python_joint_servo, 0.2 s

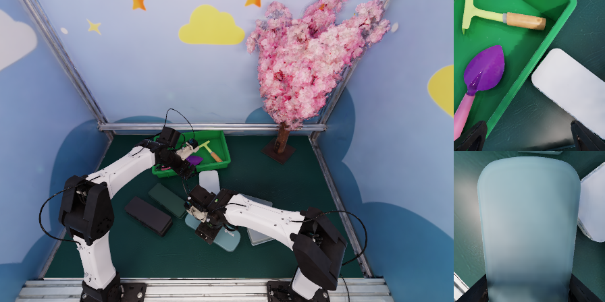R joints 58 98 72 -52 0 -3, 196 -11 82, 10 17 -98, 85 -52 0, 75. L joints -20 115 96 -44 13 20, 440 99 114, 33 -36 -87, -70 -71 3, 91. Camera -58 -57 808, 65 -2 -76, -1 -100 1
right.servo_j([1.014, 1.709, 1.259, -0.909, -0.002, -0.057])
right.gripper.move(0.075)
left.servo_j([-0.352, 2.007, 1.667, -0.768, 0.219, 0.355])
left.gripper.move(0.091)

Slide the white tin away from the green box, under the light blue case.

right.servo_j([0.955, 1.597, 1.283, -1.033, 0.001, -0.048])
right.gripper.move(0.057)
left.servo_j([-0.423, 1.935, 1.590, -0.745, 0.092, 0.175])
